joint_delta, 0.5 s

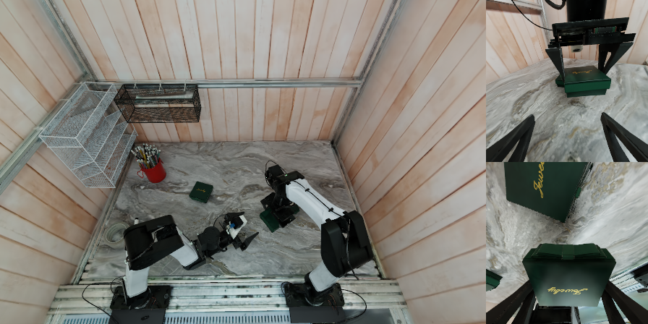R joints 22 92 68 -65 -6 76, 256 -183 100, -3 12 -99, -81 -58 -5, 84. L joints -60 115 30 76 -5 5, 234 -81 88, 56 -82 -15, -83 -55 -10, 93. Camera -116 -65 913, 63 0 -78, -1 -100 -1

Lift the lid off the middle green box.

R500485493518494560497 L487572514581527507500
